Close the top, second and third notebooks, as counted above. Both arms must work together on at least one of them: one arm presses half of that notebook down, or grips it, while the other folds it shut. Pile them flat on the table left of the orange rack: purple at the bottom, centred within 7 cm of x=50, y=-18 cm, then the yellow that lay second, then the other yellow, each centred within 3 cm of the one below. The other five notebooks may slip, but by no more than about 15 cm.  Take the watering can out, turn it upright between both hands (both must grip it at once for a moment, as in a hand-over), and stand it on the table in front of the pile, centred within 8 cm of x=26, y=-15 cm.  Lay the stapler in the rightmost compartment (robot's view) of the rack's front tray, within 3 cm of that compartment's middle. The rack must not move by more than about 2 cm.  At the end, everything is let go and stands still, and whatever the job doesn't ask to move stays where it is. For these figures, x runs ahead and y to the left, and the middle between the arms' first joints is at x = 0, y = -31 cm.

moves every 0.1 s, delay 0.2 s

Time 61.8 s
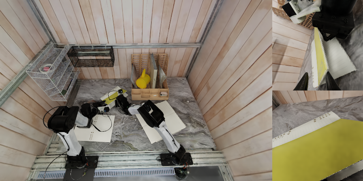C550 R455715405456547577590523537000 L434704386551529581526585454034

R515492479 L486495456496502502500
R515492478 L495486467500504501500
R514490477 L500480468500505500500
R512489477 L500482465498505500500
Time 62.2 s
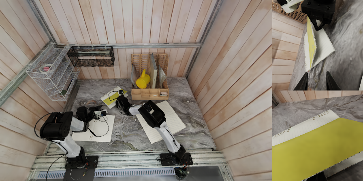C550 R459715402457549576590523537000 L428704375548534581525583450034

R513488476 L500484461497504500500
R515478473 L495490466491499498500
R514464471502501502500 L490502472482495497500
R509464476503501503500 L490512479481495496500
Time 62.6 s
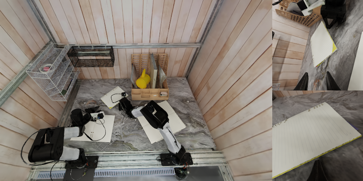C550 R465717396459552574591521536000 L427694367547531582524585454034

R507454478504501504500 L487513482478493496505
R506445480506501507500 L485510484478490495505
R505442482507501508500 L486504486481491496500
R492439482507495505514 L483501484481489495500
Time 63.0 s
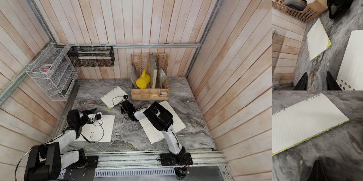C550 R472717386462559571592516536000 L423695362543544579530576442038

R478437484506490503509 L481504481477487494500
R471436481505484501512 L478504479475485494500
R466434478505481500500 L478504477474484494500
R469435489507485504511 L486507480480489495506
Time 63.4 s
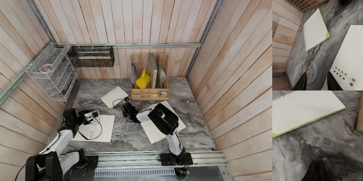C550 R474715377464568564591510541011 L417693359534555576540565435038

R468438487506484503508 L486509479480489495506
R468441485505483502500 L484508478479488494500
R465442480504480500508 L479504479478485494500
R463441476504478500508 L478504478477485494500
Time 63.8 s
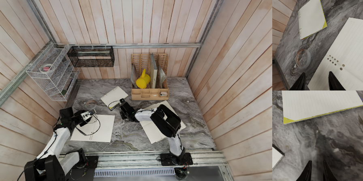C550 R471713370463576554584503554021 L411694354527568569550551430044

R463444475503477500512 L480510475475485493500
R465448475502478499508 L481512474474484493500
R466452474502478499511 L481511474474484493506
R466459473501478498508 L481510474474484494506
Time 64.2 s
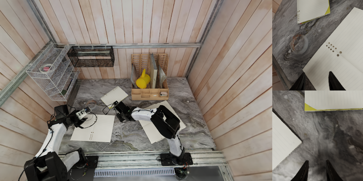C550 R465710361463584540571498570036 L403694350519579558564535431044

R468468472500477496512 L480510473475484494506
R469476471498477495508 L481511473475484494500
R470479471498477494512 L481512472475484493500
R469479470498478495508 L482512473475484493500
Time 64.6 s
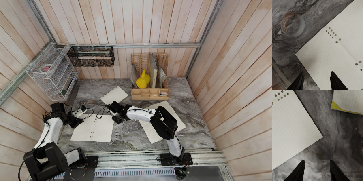C550 R459707352467591527554495584050 L395696345514590541576517437051

R469480470498478495512 L482513473476484493500
R469482469497478496508 L483514473476484494500
R471485471497479496512 L484513474477485494506
R473485475498481498508 L487512476479486494506
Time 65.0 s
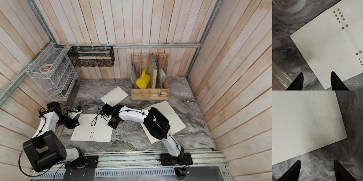C550 R454710342478597513534495594065 L387700340513596523586501448051

R476484479499484500500 L490509479482488495500
R479479486500489504500 L497505484487492496500
R478477489501491505508 L498503485489494496500
R476477492501492506508 L499503487490494496500
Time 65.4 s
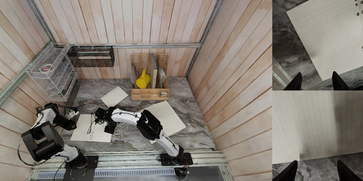C550 R452714335488599504519498598072 L382704336514599509591491460057

R473478492502492507500 L498503487490494496500
R475479491502492507500 L499504487490494495500
R476479491502493508500 L500503488491495495500
R475478492502493508500 L500502488491495495500
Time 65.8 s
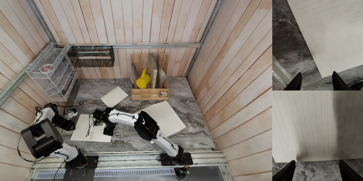C550 R451715332493600501513500599079 L380706335514599503593488465057

R474478493501493509500 L500502488491495496500
R475478495502494509500 L502501489492496496500
R477477496502496510500 L504500490494497496500
R478476498503497511500 L505499491495498496500
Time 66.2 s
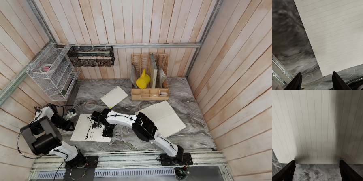C550 R450716330497600499508501600079 L378707334515599499594485469057

R477475499503498512500 L506498492496498496500
R476474500503498512500 L506498492496498496500
R476474500503498512500 L506498492496499496500
R477476500503498512500 L505499493497499496500
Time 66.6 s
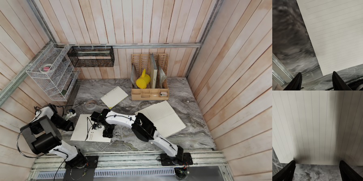C550 R450716330497600498506502600079 L378707333515599498594485470057

R483481501503499509500 L504499496498499497500
R489484502502500507500 L503500498
R493484503502500505500 L502500500
R495486503502501504500
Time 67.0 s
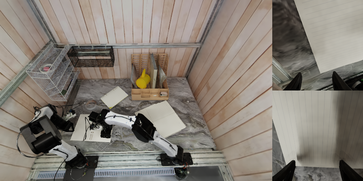C550 R446714329492600499504501600079 L379707331518598495594481472057

R497490503501501503500
R500496502
R501501501
R502504500
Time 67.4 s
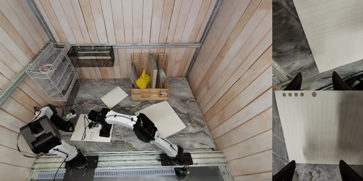C550 R444710329487599501504500600079 L379707331518598495594481472057

R502504500
R502504500
R502504500
R502504500
R502503499
R501503499
R501503499
R502503500
R502503500
R501503499
R501503499
R502508502 L503506502
R503513505 L506512504
R504518506 L510518506
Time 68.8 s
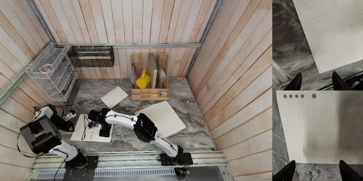C550 R444710329487599501505500600079 L379707332518598495594481472057

R504520509 L512521506
R501518508 L510518505
R499515506 L506514503
R497513504 L504511501
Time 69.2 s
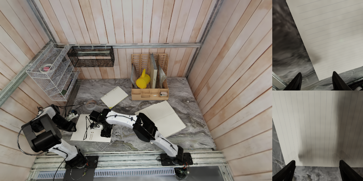C550 R447715330489599500506501600079 L381712333519598495594481472057

R498514502 L504510500
R499518500500498499500 L504510499
R501522499499498498500 L504509498
R501524498499497497500 L505508498
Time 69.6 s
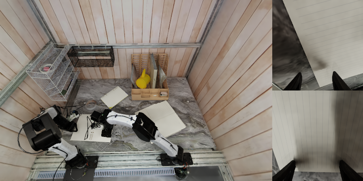C550 R446717331488599500506500600079 L381714334518598496594482473057

R502524498499497497500 L505506498
R502528498498497497500 L505505498
R503530497498497496500 L505504498
R503533496498497496500 L505503497
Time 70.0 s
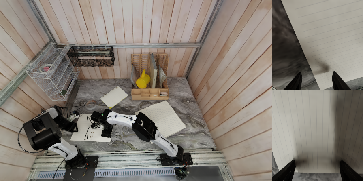C550 R446717331488599500506500600079 L381715334518598496595482473057

R503536496498497495500 L505503497
R504539496497497495500 L505503497
R504541496497497494500 L504503497
R504541496497497494500 L503502498
R504540495497497494500 L503502498
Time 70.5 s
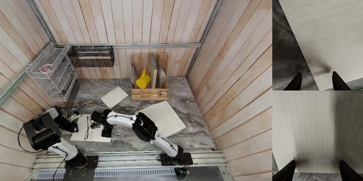C550 R446717331488599500506500600079 L382716334518598496595482473057

R505540496497497494500 L503502498
R505540496497497494500 L503502498
R505540496497497494500 L503502498
R505540496497497494500 L503502498
R505541496497498494500 L503502498
R505540496497497494500 L503502498
R505540497497498494500 L506502497
R505541496497498494500 L509503497
R505540496497497494500 L511503497
R504540496497497494500 L514503497
R505540496497497494500 L515502496
R504540496497497494500 L516502495
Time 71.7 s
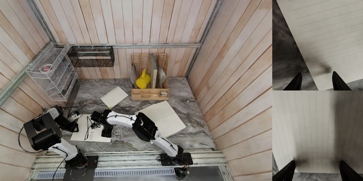C550 R446717331488599500506500600079 L383716335516599496595484473057

R505540496497497494500 L517502495499500497500
R505540496497498494500 L517502494498500497500
R505541496497498494500 L518502494498500497500
R505540496497497494500 L517502494498500497500
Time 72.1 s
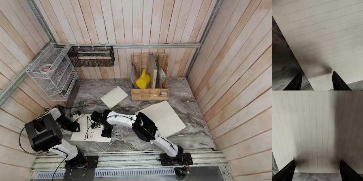C550 R446717331488599500506500600079 L385716335515599496595484472057

R505540496497497494500 L517502493499500496500
R505540496497498494500 L519502493498500496500
R505540496497498494500 L519502493498500495500
R505540496497497494500 L518501493498501494500
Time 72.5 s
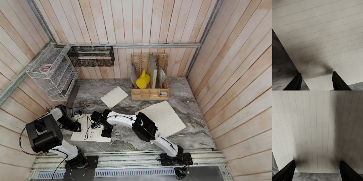C550 R446717331488599500506500600079 L386716335513599497595487473057

R505541496497497494500 L518501493498501493500
R505540496497497494500 L518501493498502492500
R505540496497498494500 L518501492498502492500
R505540496497497494500 L518501493498502492500
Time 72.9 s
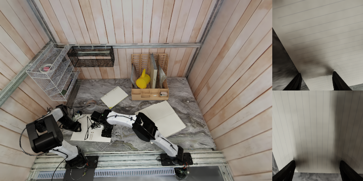C550 R446717331488599500506500600079 L387716335511599496596488474057

R505540496497497494500 L518501493498502492500
R505540496497497494500 L518501492498502492500
R505540496497497494500 L523501492498502492500
R505540496497498494500 L528502492498502492500
R505540496497497494500 L531502492499502492500
R504540496497497495500 L533501493499502491500
R505540496497498494500 L532498493499502488500
R505540496497497494500 L531495493500502486500
R505540496497497494500 L532491494501502485500
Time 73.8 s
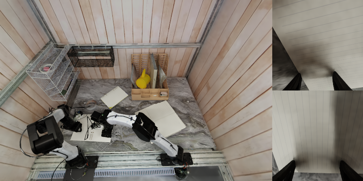C550 R446717331488599500506500600079 L387717335505600497597494475058

R505540496497497494500 L532489495501502484500
R505540496497497494500 L532486495503502483500
R504540496497497495500 L533483495504502482500
R504540496497497495500 L533481495505502481500
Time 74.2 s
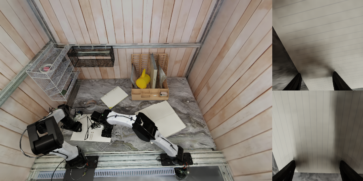C550 R446717331488599500506500600079 L387716335505600497597494475058

R505540496497497494500 L533480495505503481500
R504540496497497494500 L533481495504503480500
R504540496497497494500 L533481495504504480500
R505540496497497494500 L534480495504504480500
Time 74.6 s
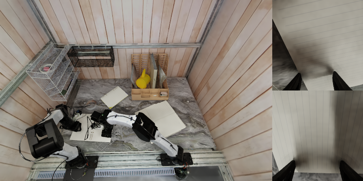C550 R446717331488599500506500600079 L387713335507600502597493476058

R504540496497497495500 L534479494505504481500
R505540496497497495500 L534479494505504481500
R505541496497497494500 L535479494505504481500
R504540496497497494500 L535480494505504481500
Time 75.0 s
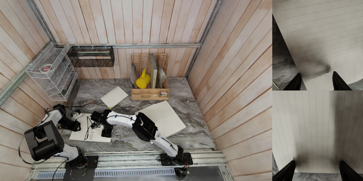C550 R446717331488599500506500600079 L387710335510599506597491477058

R504540496497497495500 L535480494505504481500
R504540496497497495500 L535480494505504480500
R505540496497497495500 L536480494504504480500
R504540496497497495500 L535480495505504481500
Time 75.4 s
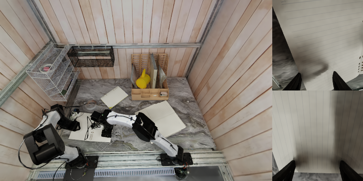C550 R446717331488599500506500600080 L388707335513599511597490477058

R504541496497497494500 L535480496506504482500
R504541496497497494500 L534480498506497481500
R504540496497497495500 L533480500505491481500
R504540496497497495500 L532481502504485481500
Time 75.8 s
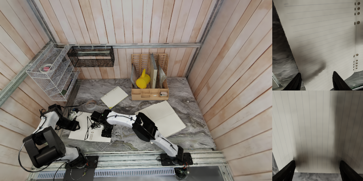C550 R446717331488599500506500600080 L389704335515598515597489477058

R504540496497497494500 L531481502504482482500
R504540496497497494500 L530481502504480483500
R504540496497497495500 L529482502503479484500
R504540496497497495500 L531482505504479483500
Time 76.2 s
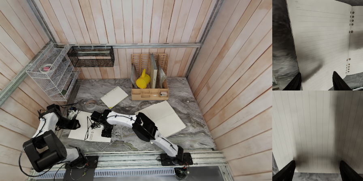C550 R446717331488599500506500600080 L390700337517596522599484494058

R504540496497497495500 L531482507504479482500
R504540496497497494500 L529478505509486484500
R504540496497497495500 L526474503514493487500
R504540496497497495500 L523477493514499492500
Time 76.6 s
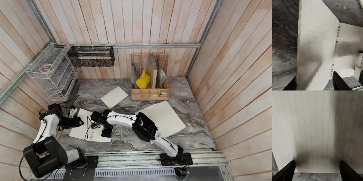C550 R446717331488599500506500600080 L398695339526592530595470510058

R505540496497497495500 L519483486511502495500
R504540496497497495500 L513490486506502497500
R504541496497497495500 L508492491511500497494
R504540495497497495500 L504492496518498497494
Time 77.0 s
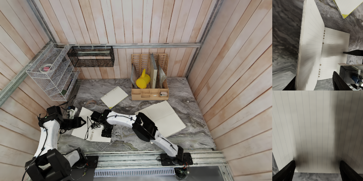C550 R446717331488599500506500600080 L405690336531586540592463508058

R504540495497497495500 L502491498525497497488
R504540496497497495500 L502487503530497498490
R504541496497497495500 L502485506532498499486
R504541496497497495500 L502484507532499499491
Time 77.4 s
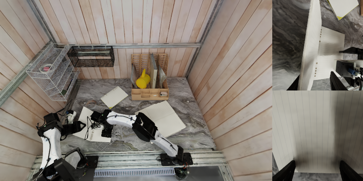C550 R446717331488599500506500600080 L406690332532577555590456509044

R504541495497497495500 L498486508525501501472
R504540496497497494500 L495488509517503502476
R504540496497497495500 L493491509511504503487
R504540496497497495500 L492494507508504504500
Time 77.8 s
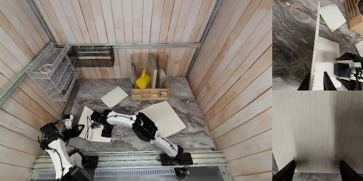C550 R446717331488599500506500600080 L406689332531562572588453503012

R504540496497497495500 L490496505507503505488
R504540496497497495500 L490496505507503505488
R504541496497497495500 L494495504506504504495
R505541495497498494500 L497495504505502502500
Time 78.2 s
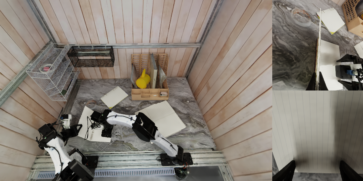C550 R446717331488599501506500600080 L403689333531561573589454500003

R505541495497498494500 L499494504504501502500
R505541495497498494500 L499494503504501501500
R505541495497498494500 L498494503504500501498
R505540495497498494500 L498494503504500501498
